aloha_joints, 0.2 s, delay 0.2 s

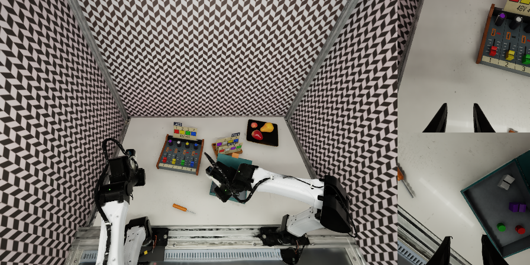R joints 61 86 63 -52 1 16, 157 -31 114, 15 20 -97, 70 -72 -4, 36. L joints 11 41 44 -53 3 5, 219 340 184, 64 7 -77, 9 -100 -1, 31. Camera -123 71 879, 64 0 -77, -1 -100 0
[0.200, 0.720, 0.771, -0.917, 0.051, 0.091, 0.33, 1.060, 1.505, 1.107, -0.905, 0.023, 0.282, 0.39]

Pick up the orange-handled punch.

[0.258, 0.702, 0.779, -0.942, 0.151, 0.192, 0.33, 1.240, 2.066, 1.701, -1.137, -0.018, 0.140, 0.39]
